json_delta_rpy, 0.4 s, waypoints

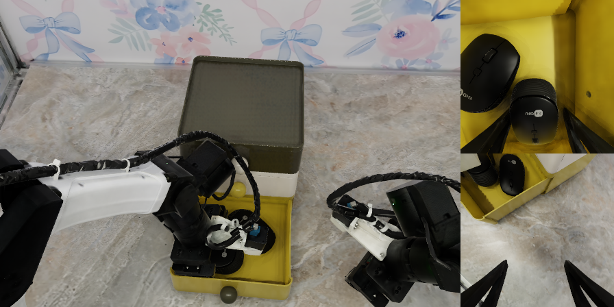R 210 -186 107, 40 26 -88, 77 -62 17, 86. L 243 61 27, -3 -28 -96, -99 14 -1, 74. Camera -111 11 778, 61 3 -79, 4 -100 -1

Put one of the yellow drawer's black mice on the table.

{"right": {"rotation": {"roll": -0.2, "pitch": -0.1, "yaw": -0.5}}, "left": {"position": {"x": 6.4, "y": 0.9, "z": -0.5}, "rotation": {"roll": 0.8, "pitch": -1.3, "yaw": 1.3}, "grip": 0.62}}
